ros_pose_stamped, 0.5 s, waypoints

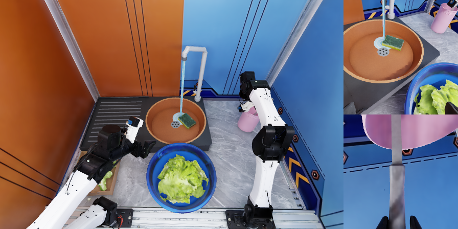R 485 -449 252, 23 -81 -54, 97 14 19, 23. L 258 149 261, 67 -58 -46, -59 -80 15, 94. Camera -121 31 860, 65 1 -76, 1 -100 0
right_pose: {position: {x: 0.4847, y: -0.4493, z: 0.2520}, orientation: {x: 0.607, y: 0.634, z: -0.245, w: 0.412}}
right_gripper: {position: 0.0228}
left_pose: {position: {x: 0.2580, y: 0.1493, z: 0.2605}, orientation: {x: 0.822, y: -0.230, z: 0.471, w: 0.222}}
left_gripper: {position: 0.0936}

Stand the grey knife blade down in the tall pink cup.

right_pose: {position: {x: 0.5086, y: -0.4378, z: 0.1901}, orientation: {x: 0.586, y: 0.644, z: -0.292, w: 0.394}}
right_gripper: {position: 0.0170}
left_pose: {position: {x: 0.2580, y: 0.1493, z: 0.2607}, orientation: {x: 0.822, y: -0.231, z: 0.471, w: 0.222}}
